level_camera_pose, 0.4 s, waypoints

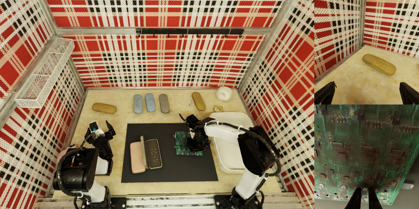R 221 872 393, 0 100 -1, 99 0 10, 9. L -300 758 470, -42 7 90, 90 -8 43, 92. Camera 895, 1 77 64, 100 -1 0
R555718348500600499599500510009 L425689368458507590590492543092

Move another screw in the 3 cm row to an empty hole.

R555718348500600499600500510000
